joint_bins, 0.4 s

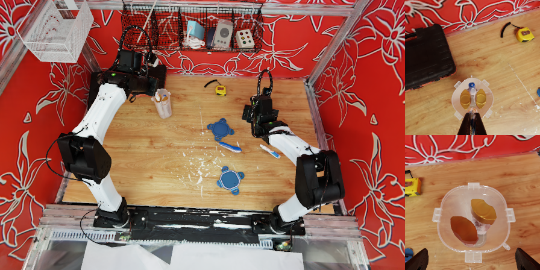R joints 16 94 57 -5 19 16, 445 -241 128, 78 -13 -61, -16 -99 -1, 93. L joints -11 105 101 -46 8 8, 481 201 230, 61 -24 -75, -35 -93 1, 4. Camera -112 -10 908, 48 1 -88, 4 -100 1

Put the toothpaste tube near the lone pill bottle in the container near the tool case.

128 128 128 128 128 128 254 128 127 119 136 128 128 0
